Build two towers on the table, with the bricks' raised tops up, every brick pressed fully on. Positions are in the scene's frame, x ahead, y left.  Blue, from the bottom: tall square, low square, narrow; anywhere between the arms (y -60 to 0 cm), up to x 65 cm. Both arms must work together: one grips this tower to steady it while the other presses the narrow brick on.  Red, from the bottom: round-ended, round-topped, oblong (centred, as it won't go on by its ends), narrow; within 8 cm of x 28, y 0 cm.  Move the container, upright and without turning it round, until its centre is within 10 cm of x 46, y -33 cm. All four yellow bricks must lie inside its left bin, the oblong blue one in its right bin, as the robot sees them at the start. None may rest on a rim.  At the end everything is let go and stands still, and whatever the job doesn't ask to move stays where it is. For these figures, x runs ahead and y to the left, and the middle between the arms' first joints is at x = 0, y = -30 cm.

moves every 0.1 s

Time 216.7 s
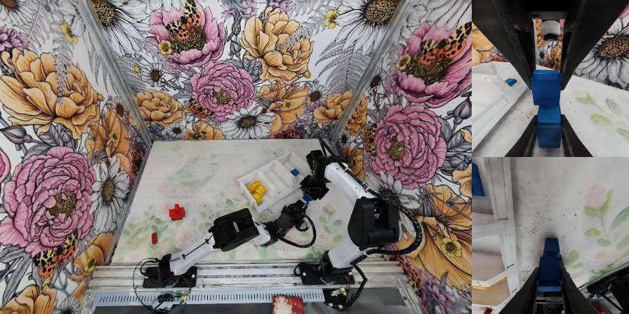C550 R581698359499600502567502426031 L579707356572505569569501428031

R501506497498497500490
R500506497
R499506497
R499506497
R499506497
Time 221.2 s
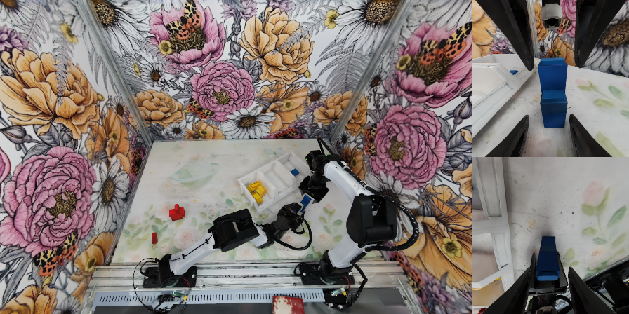C550 R581695359499600497569499428052 L574713354572511569569504427055

R490441525507481502500 L480448476501500493500
R482465539510463504500 L485435478501500492500
R473496552513446503500 L491434486502499491500
R466513563516436502500 L493444492501499492500
R463513574523431501500 L495466495500499495500
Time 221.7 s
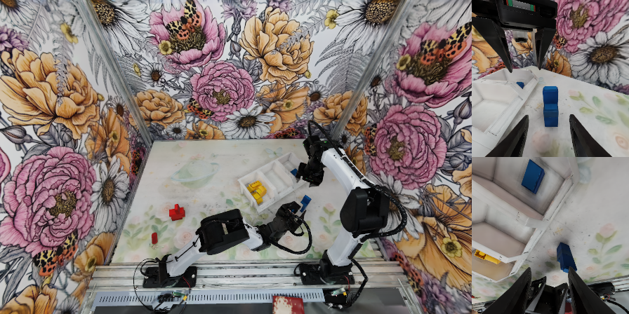C550 R576688371495600505591507460052 L570697348573506568568502427055

R462507584530429501500 L495485495
R464502583532434500500 L496492496
R466499577532439499500 L497490496
R471495562527452498500 L497487496499499497500
R476491550523462499500 L498486496500499497500
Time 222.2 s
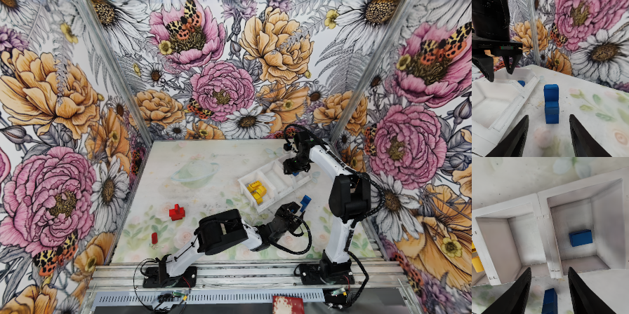C550 R565697396484596522592506539052 L569697348572507569569503427055

R482486535517475500500 L499485497500500496500
R486484526513485502500 L500490499500500497500
R489485518510491502500 L499497501
R490486515508495503500
R491487514507496503500
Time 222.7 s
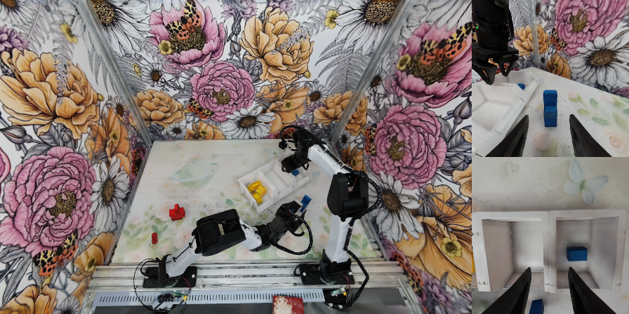C550 R564697400481594527585502553052 L569693347573505569569501427055

R491487513506497503500
R492488512505498503500
R494492508504499502500
R497498503
R499502500
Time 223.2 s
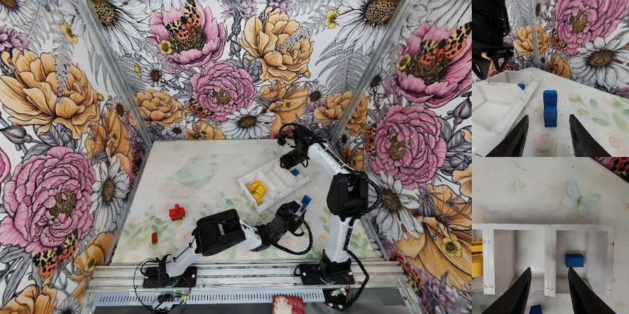C550 R561693404478592532583501555052 L569693347573505569569501427055

R501503499
R501503499
R501503498
R501502498 L501502500
R501502498 L501502500
R501502499
R501502499 L501502500
R501502499
R501502499 L501502500
R501511498 L500502500
R501520498499501500500
R501530498
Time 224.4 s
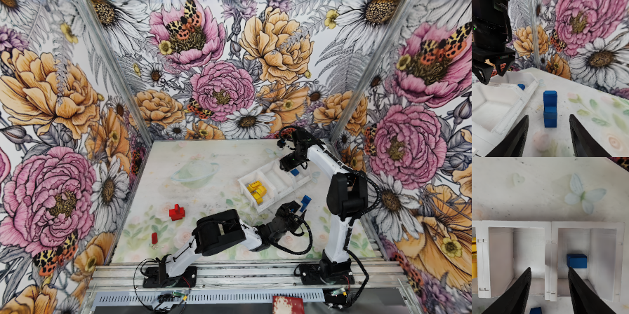C550 R561697402478593531583502555052 L569693347573505569569501427055

R501532502
R500525505
R500518507503501501500
R500509508504501501500
R500504507503501501500
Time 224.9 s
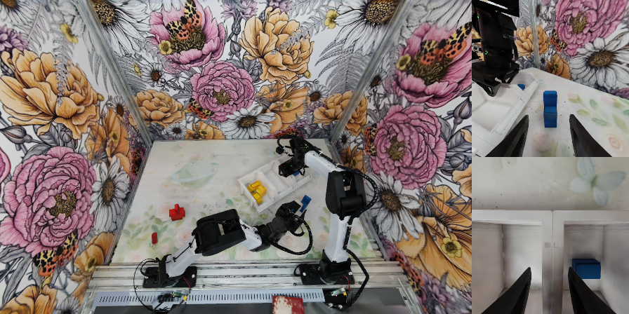C550 R562707402478593530583502555052 L569693347573505569569501427055

R500501505
R500500503
R500500502
hold
hold
hold
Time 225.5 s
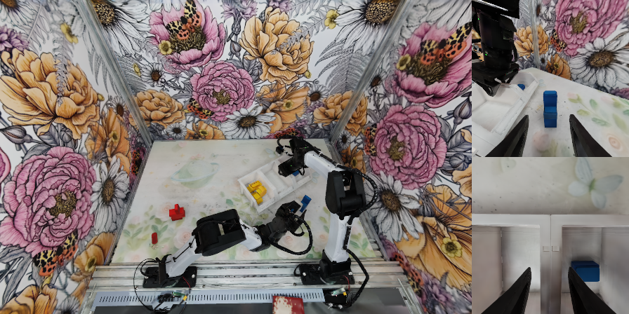C550 R561707403478592532584501555052 L569693347573505569569501427055

R501501500500501500460
R501500500500501500460
R501500500500501500466
R500500500500500500477
R500500500500500500477
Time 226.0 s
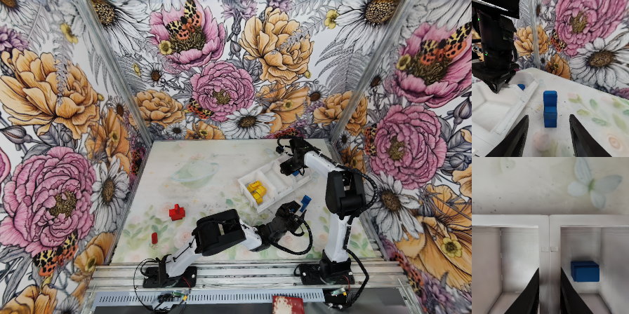C550 R562707403478592532584501555024 L569693347573505569569501427055

R500500500500500500477
R496491501
R491482502
R470481508
R448481514
R431481520
R426482521503501501490
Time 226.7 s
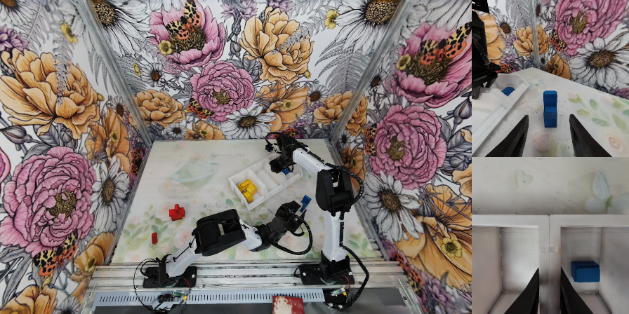C550 R549707406479593529583501556024 L569693347573505569569501427055

R442486519503502501490
R459490516502504501490
R481494511502504501490
R495498507501504501490
R500497504502503500490
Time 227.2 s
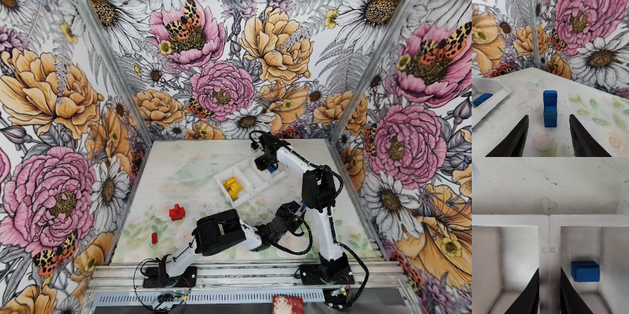C550 R531707410478593530582501557024 L569693347573505569569501427055

R500497504
R500497504
R501497504
R501497504
R501497504
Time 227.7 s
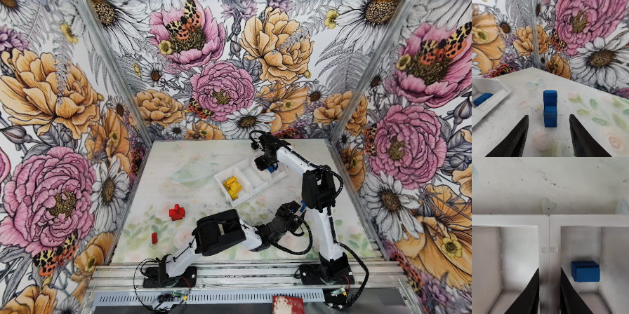C550 R531707410479593531583501556024 L569693347573505569569501427055

R501497504
R500497503
R499497502
R499497502
R500497502
R500497502
R499497502
R499498502
R499498502
R500498502
R499498502
R499498502501499501533
R499498502501499501533
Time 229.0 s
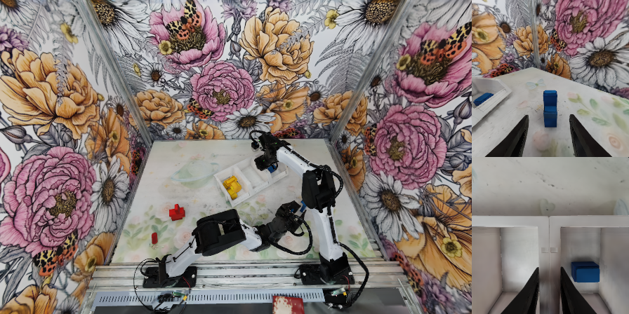C550 R531707410479593531584501554028 L569693347573505569569501427055

R499498501500499500528
R501500496
R502492494497499499500
R502482494497499499500
R503463494
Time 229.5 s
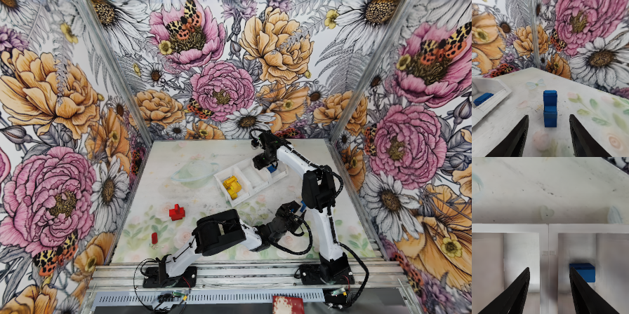C550 R531703412478591534584500554056 L569693347573505569569501427055

R505447493497500499500
R520446479495506498500
R537456463492511497500
R555482445487516495500
R564488439488520496500
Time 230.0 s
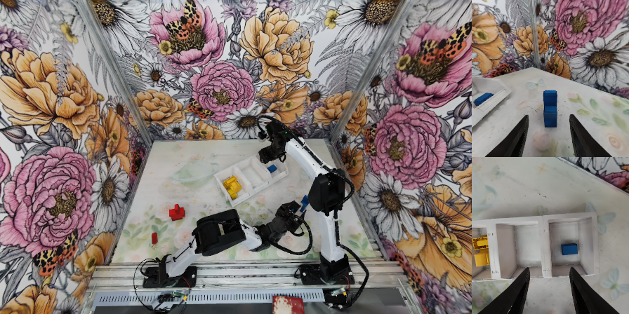C550 R539687405482593532589502546056 L569693347573505569569501427055

R558496447493519497500
R548504457496517498500
R531510473499512499500
R520512484500509500500
R510505493501505500500
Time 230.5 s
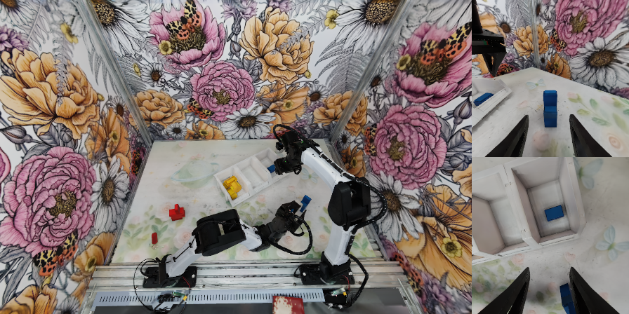C550 R555691390490596528596502530056 L569693347573505569569501427055

R506498497502503500500
R504492499502502500500
R504492497
R504493496
R504493496
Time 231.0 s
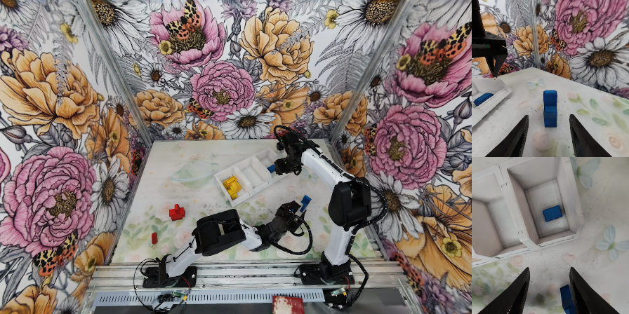C550 R555691391490595529596502528056 L569693347573505569569501427055

R503494496
R503497496
R502501496
R502503496
R501504496
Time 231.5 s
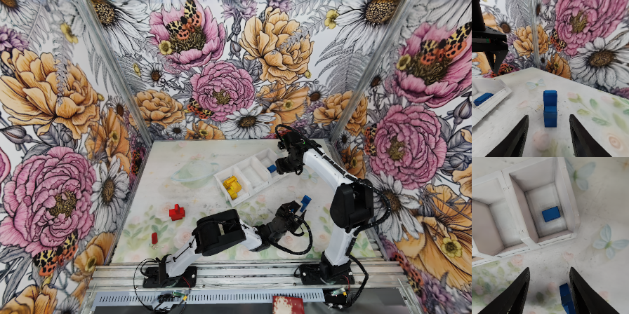C550 R556689390490595531596501527056 L569693347573505569569501427055

R500503498
R500502499
hold
hold
hold
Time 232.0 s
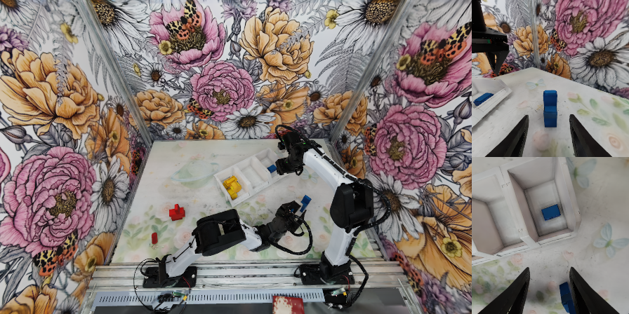C550 R556689390490595530596501527056 L569693347573505569569501427055

hold
hold
hold
hold
hold
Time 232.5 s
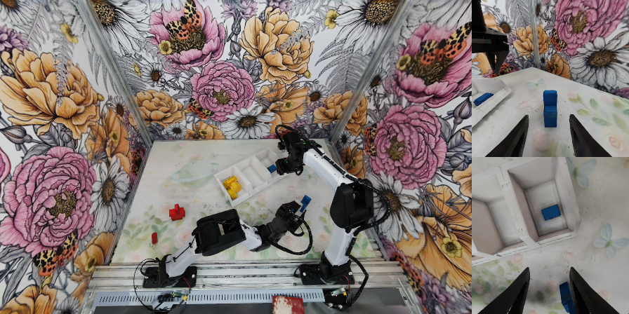C550 R556689390490595530596501527056 L569693347573505569569501427055

hold
hold
hold
hold
hold
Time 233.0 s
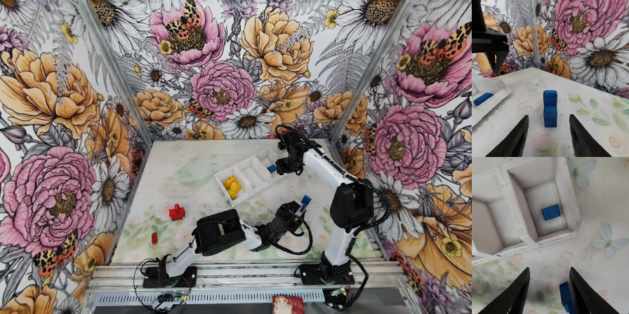C550 R556689390490595530596501527056 L569693347573505569569501427055

done
